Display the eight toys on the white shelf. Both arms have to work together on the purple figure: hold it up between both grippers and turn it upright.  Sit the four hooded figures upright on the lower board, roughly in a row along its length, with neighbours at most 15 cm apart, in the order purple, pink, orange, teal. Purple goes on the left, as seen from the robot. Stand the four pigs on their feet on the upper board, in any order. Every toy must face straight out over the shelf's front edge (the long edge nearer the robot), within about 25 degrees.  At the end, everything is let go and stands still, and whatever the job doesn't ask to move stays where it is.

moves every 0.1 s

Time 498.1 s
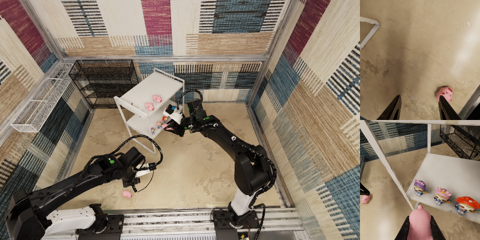C551 R482664370413547517524509597024 L447695321506596526530523407048

R519455524506513502500 L484519478492514520500
R516460520506510502500 L485517480493512518500
R518457523507512502500 L483517478493513519500
R519457525507513502500 L481517477493515520500
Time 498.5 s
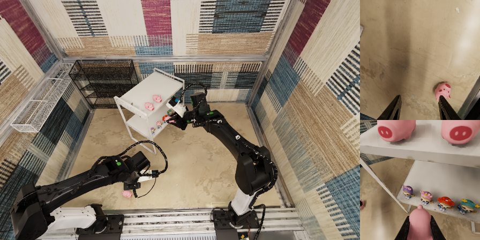C551 R486656377415546527534508594024 L447699317498597522513522403048

R515463520507511502500 L481514480494512518500
R516460524507512502500 L479515479493514520500
R516461526507513502500 L478515479493515521500
R513465522506510502500 L479513481494513519500
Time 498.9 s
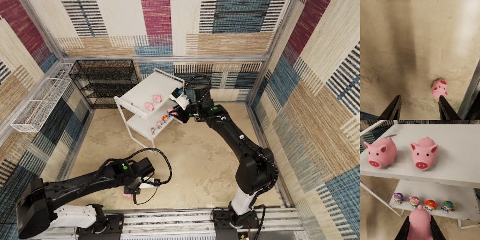C551 R490646383418544537543505590024 L447703313490598520496519402048

R512467525506511502500 L477513480493514521500
R510476525504510501500 L476512481494514521500
R508482523503509501500 L477511482494512520500
R507481522504509501500 L475511483494512520500
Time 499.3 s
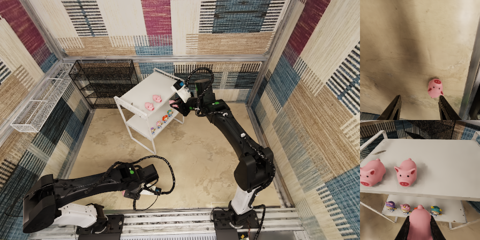C551 R491640388421542544550503587024 L447706310483597518481515403048

R506481520504508501500 L474509485495512519500
R505479520505507501500 L473509485495512519500
R504481516505506501500 L474507487496510517500
R503484514504505501500 L474507490496507516500
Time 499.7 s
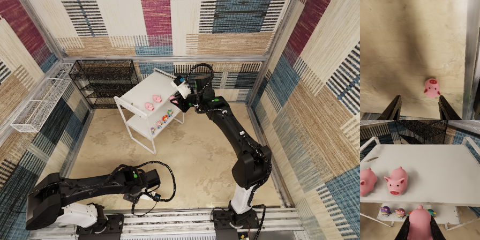C551 R491637392423541548554503584024 L446708307477596519470512405048

R502486513504505501500 L474508491497506515500
R502486513504504501500 L474509492497506515500
R502486513505504501500 L475509492497506515500
R501485513505504501500 L477508493497506514500
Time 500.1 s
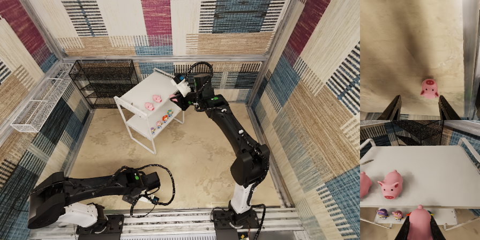C551 R491637394424542549556503583024 L444711307473595519466509407048

R501485512505504501500 L478507493497506513500
R502486510505503501500 L479505494498505512500
R502487508505503501500 L480503494498503511500
R502488506505502501500 L481501494498502511500
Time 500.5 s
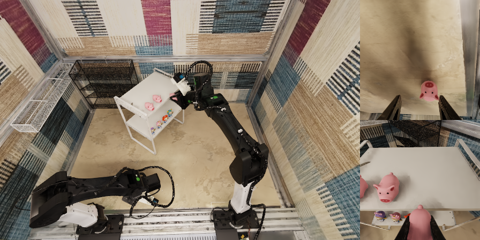C551 R491636395425542551557503582024 L443712306472594519463508408048

R502488506505502501500 L481501494498502511500
R502488506505502502500 L480500494498502510500
R502487506505502502500 L480500494498501510500
R501488506505501502500 L481499495498501509500
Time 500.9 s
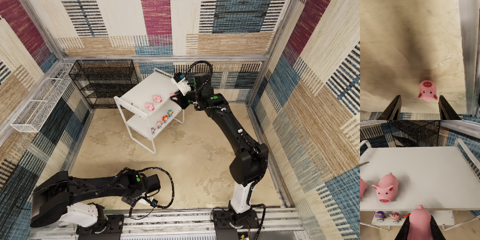C551 R491636396425542551557502582024 L442712306469593519461506408048

R501488505505501502500 L485499495498501508500
R501489504504501501500 L490499497499500505500
R500493503 L494499498499500503500
R500496502 L497499499
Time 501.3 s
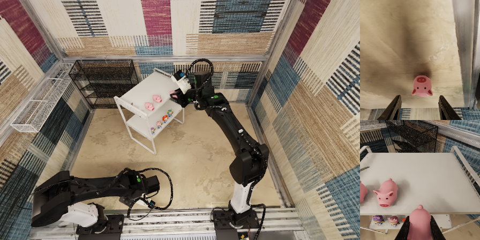C551 R491633397425539554558500581024 L439712305464591518461503408048

hold
R500503501
R500504500
R500503500
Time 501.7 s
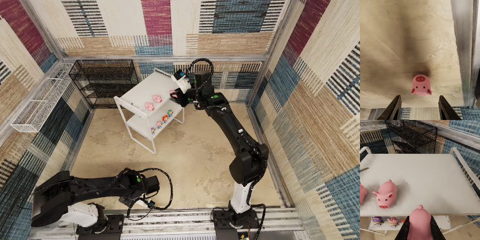C551 R491633397425538554558500581024 L438712305463591518461502408048

hold
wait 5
R494499504 L501503500500503499500
R488497509 L500506500500506499500
R483498513 L499511501500510499500
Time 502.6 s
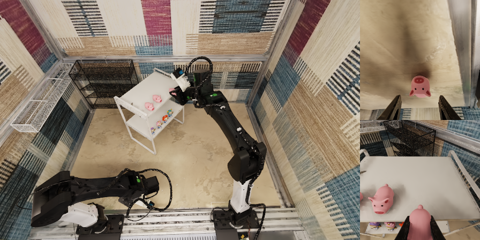C551 R490631400425537555559499581024 L437713304463591518458501409048

R478501512 L499514502501513499500
R477506509 L500516505501512498500
R480508507497500500500 L501515506502510497500
R485509505497501500500 L503513507502508497500
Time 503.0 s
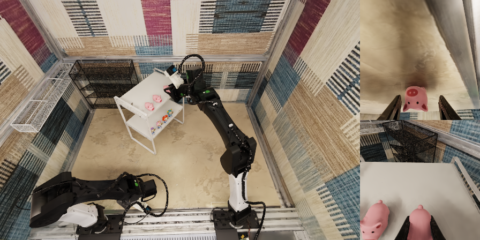C551 R483632404425537554558498581024 L435718304464591521449499414048

R488508504 L504510507502505497500
R490505503 L504507507502503497500
R490504502 L503507506502501497500
R491503501 L501506505
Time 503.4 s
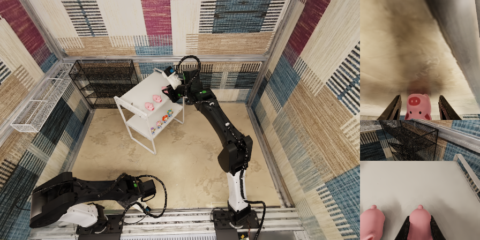C551 R481635406425539554559499581024 L435720305467592522446501416048

R493501500 L501504504
R495501499 L502502504
R496500498 L503501503502501499494
R497500498 L502501503502500499494
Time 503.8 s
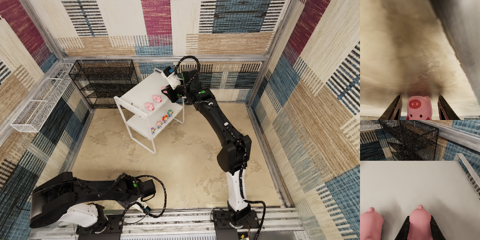C551 R480635406426539554559499581024 L435721305467592523446502416045

R497501498 L502501502501500499488
R496502498 L501501502501500500488
R496503498 L501501501501500500488
R497504498 L500501501500500500488
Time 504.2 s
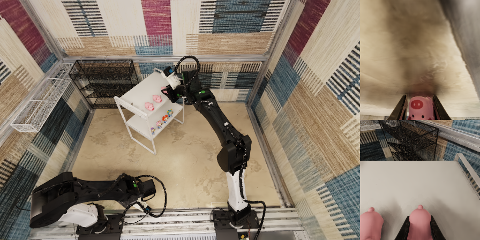C551 R480635406426539555559499581024 L436721306468592524446503416029

R496505498 L499501500500500500488
R497505498 L499501499500500500488
R497502497 L499501499500500500488
R497502497 L500501499499500500494
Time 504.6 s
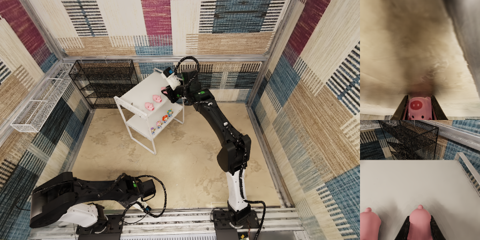C551 R480636407426538555559499581024 L436721306468592524446503416026

R497502496499499500514 L500501499499500500494
R498502496499499500508 L500500499499500500494
R498502496 L500500499499500500504
R498502496
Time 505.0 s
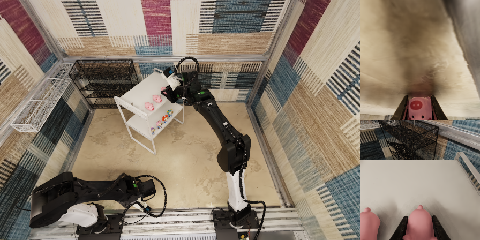C551 R480637407426539554559499581032 L436721306468592524446503416026

R498500496
R498498496
R499497497
R500497497500500500519
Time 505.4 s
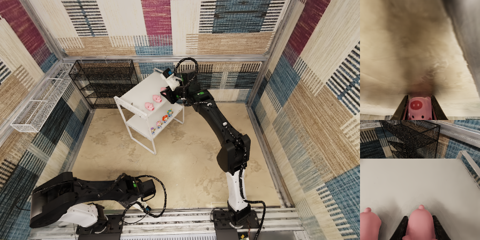C551 R479638407425539554559500581032 L436721306468592524445503416026

R501497497500500500519
R501497497500500500511
R501497498
R501497498
R501498498
R501498499
R501498499
R501497499
R501498499
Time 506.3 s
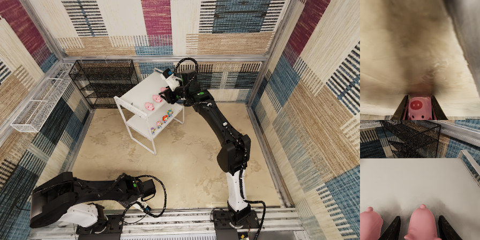C551 R479638406425539554558500581051 L436721306468592524446503416026

R501498500
R501498500
hold
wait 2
L501490499500498500500
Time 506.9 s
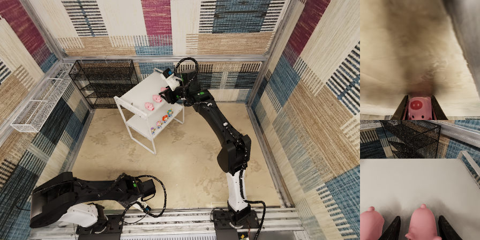C551 R479637406425539554558500581051 L435721306467592524446503416026

L502479499500495500500
L504475499500488499500
L505476500501482497500
L501483499500476498500
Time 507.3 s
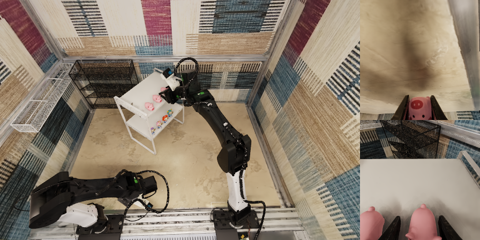C551 R479637406425539554558500581051 L437715306466592519455501411025

L498489497500473499500
L498493497500472500500
L499496497500471500500
L500497498500471500500
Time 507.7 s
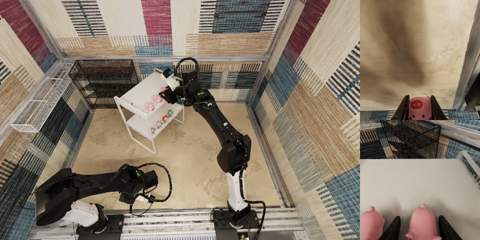C551 R479637406425539554558500581051 L436714305462592508480500402025

L501497498501471500500
L501498498501471500500
L501498498501471501500
R503498499 L501498498501471502500
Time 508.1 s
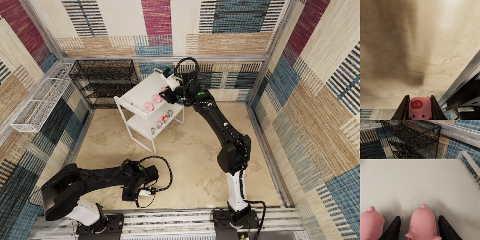C551 R479637406425539554558500581051 L436714305461592496508499400025

R505495497 L502498498500471502500
R510491493 L502498498500471502500
R514488491 L501497498500471503500
R518486486 L501497498500471503500
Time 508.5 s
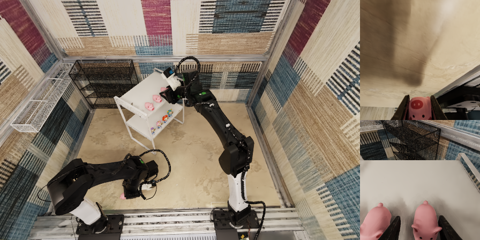C551 R480635404425539554558500581051 L436714305462591486532499405025

R522485485 L501497497500471504500
R524489483499498499494 L501497497500471504500
R523492482499497498494 L501496496500472504500
R520501480500495497500 L501496497499472505500
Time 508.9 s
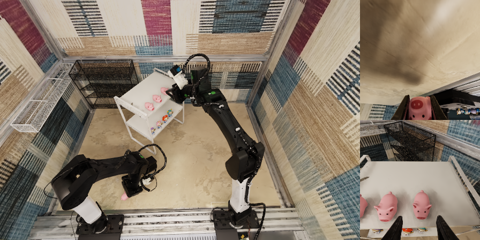C551 R488628399426537556559498580046 L437714305465590475557500418025

R517509478501494495500 L502495497499471505500
R510519480502492493500 L502496497498471505500
R504522483505490492500 L502495496498471505500
R498527487506488491500 L502495496497472506500
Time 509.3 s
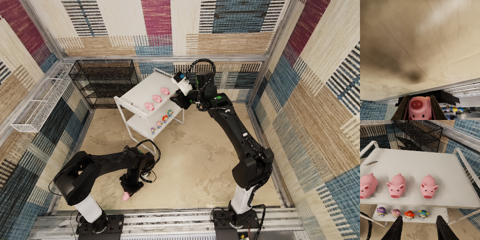C551 R493632391425542552554493584046 L437714306471589464580501440025

R495530489508487491500 L503494496497472506500
R491527491510487492500 L503494496497473506500
R490521492510488494500 L503494496497476505500
R490513494510489496500 L502495496497479505500
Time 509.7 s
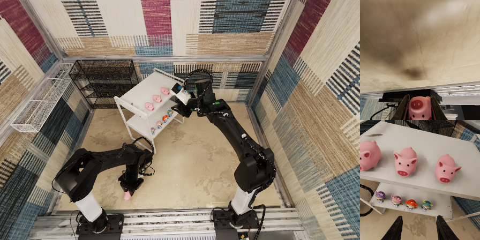C551 R493643388425547547545484588046 L438714306478587456592503461025

R491503496509492498500 L502495496497485504500
R490502496508492499500 L502495496497488504500
R490502496507493500500 L502495496497489503500
R490505495505493500500 L501495497497490503500
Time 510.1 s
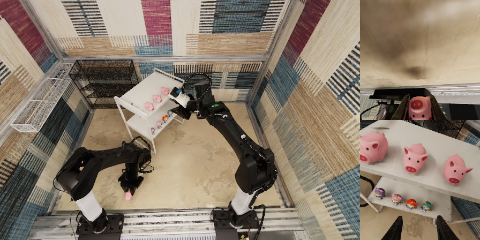C551 R492645387424547546540478589046 L439714306482586452596504472025

R490506495504493499500 L500495497497490503500
R490506495504493499500 L501495497497491503500
R490506496504493499500 L501495497497491503500
R491507496504494500500 L501496497497492503500
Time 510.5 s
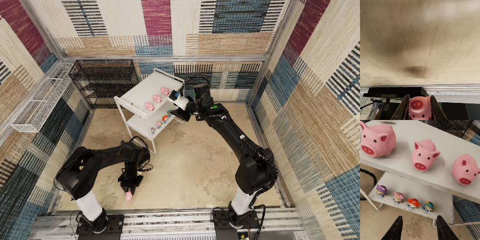C551 R491647386424547544536474590046 L439713306486586450598505480025

R492504497503495500500 L500496497498494503500
R493501498502496501500 L500496496498496503500
R493498499502496501500 L500496496498497502500
R494498499501496502500 L499496496498498502500
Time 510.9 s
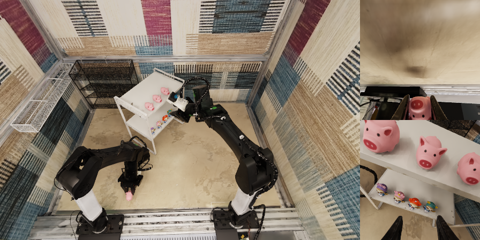C551 R491648385423547543534473590046 L439713306486585449598505483025

R494498499501497502500 L499496497498498502500
R494498499501497502500 L499496497
R496500500 L500497498
R497501501 L500498499
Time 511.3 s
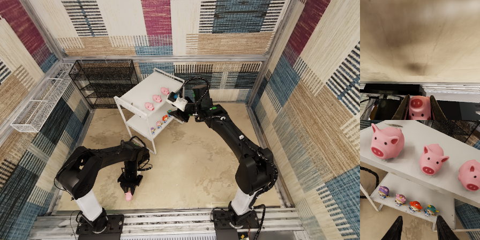C551 R489647384421545542532472590046 L439712305486584448599507484024

R499503501 L500499499500500501504
R500504502
R500504502
R500504502
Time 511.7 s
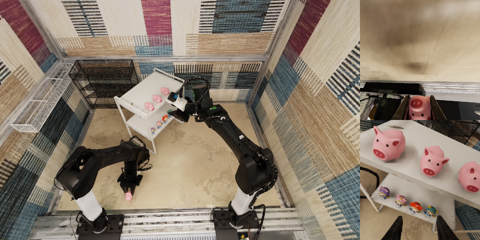C551 R489647384421545542532472591046 L439712305486584448599507485024

R500504502
R500504502
R500504502
R500504502
R496512497502497497500 L501500501499493501500
R492520492505494495500 L503499502497485502500
R488527486507490494500 L504499503496478503500
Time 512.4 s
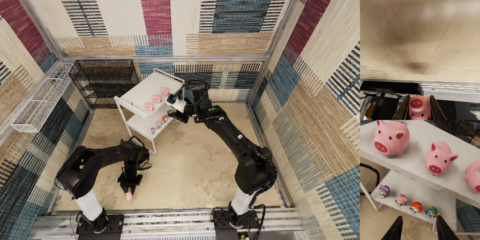C551 R488650384421546540528470591046 L439712305488583446599508492024

R486530483508488493500 L506498503495474503500
R486525482510488494500 L507497503495473504500
R487521482512487495500 L508496503495473504500
R487521481512487496500 L509496504494472504500
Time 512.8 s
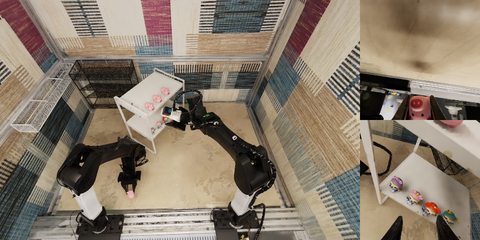C551 R483661378420550533515462591046 L441712307500581442598512517024

R488519480512487496500 L509496504494472504500
R489516479513487497500 L510495505493471504500
R489514478513486497500 L511495507493471504500
R490513476514486498500 L512494509493471504500
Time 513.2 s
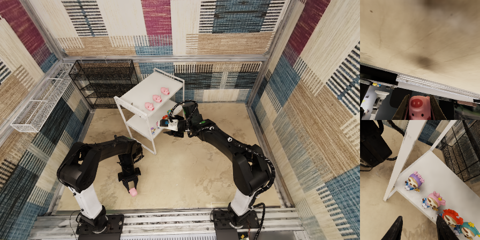C551 R480670372418551527500454589046 L443711310513579440589518542024

R490511476514486498500 L512494510493471504500
R491510474514486499500 L512494510493472504500
R491506474514486499500 L512494511492471504500
R491504473514486500500 L512494514492471503500
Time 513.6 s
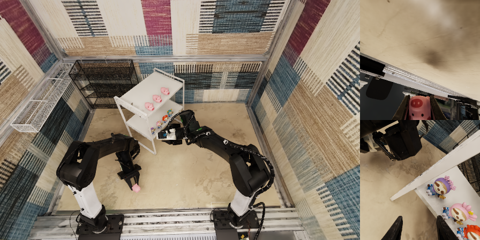C551 R476678365417552520486446583046 L445710313525576440574525563024

R491502473515486500500 L512493516492471503500
R491502472514486501500 L513492518492471503500
R491503472514486501500 L513492519492471503500
R491503471514486501500 L514491520492471502500
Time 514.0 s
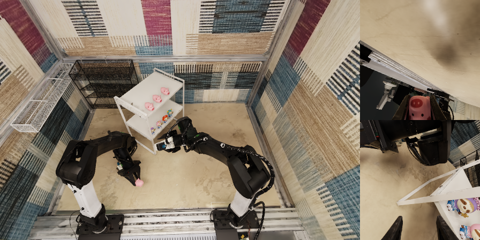C551 R473683357416552514474438574046 L447708318537574444554532578024

R492503471514486501500 L513491522491471502500
R492502471513486502500 L513491525492471501500
R492501472513486502500 L513490527492471501500
R491502473513487503500 L513489527491471500500
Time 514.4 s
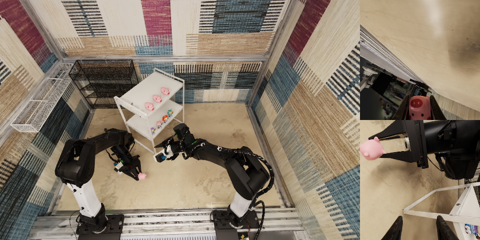C551 R470688349414551508464431563046 L450705325549571450530540587024

R491502474512488503500 L513488528491471500500
R494499481509491503500 L511491522493478499500
R494497485507493502500 L510491520494481498500
R494498488506494502500 L509492519495483498500
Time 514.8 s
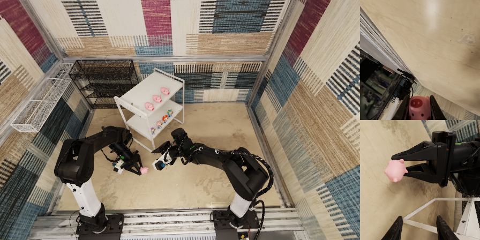C551 R467689344413549504460425553046 L452702330557569456511547588024

R494501487505494501500 L509492519496483497500
R496503488503496501500 L507494516497487497500
R497506490502497500500 L506494514498489497500
R497508491501497499500 L506493514499491497500
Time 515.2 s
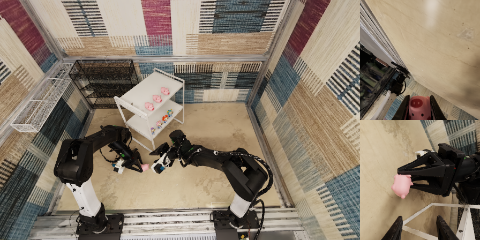C551 R465689341412548503459422548046 L453701333561568459501551586024

R497509492 L506493515499491497500
R496510492501498499500 L506493515499491496500
R496511492501498499500 L505494514499491496500
R498510494 L505496511499493496500
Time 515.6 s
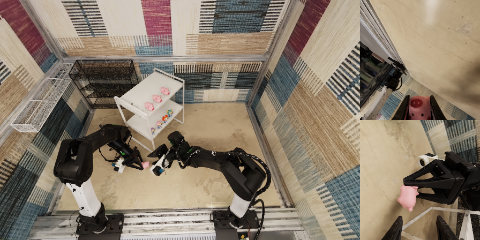C551 R463690339412547501458421545046 L453700335564567462496553585024

R500509496 L504497510500495497500
R502507498 L504497509501496496500
R503507498 L504497508502497496500
R503507498 L504498507502497496500
